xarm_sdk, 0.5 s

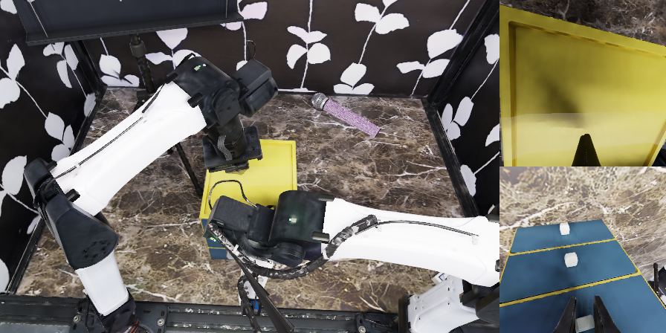R 121 34 182, 36 24 -90, -3 97 24, 18. L 249 55 245, 14 -16 -98, 16 -97 18, 0. Camera -123 23 777, 58 2 -82, 4 -100 1
right.set_servo_cartesian([120.7, 34.5, 181.7, 165.0, 20.6, 176.1])
right.set_gripper_position(158)
left.set_servo_cartesian([248.9, 54.9, 245.4, 169.6, -6.3, 10.7])
left.set_gripper_position(0)

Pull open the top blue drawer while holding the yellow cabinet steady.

right.set_servo_cartesian([120.7, 31.3, 185.7, 165.2, 21.2, 177.1])
right.set_gripper_position(99)
left.set_servo_cartesian([247.5, 55.7, 245.4, 170.1, -6.5, 10.6])
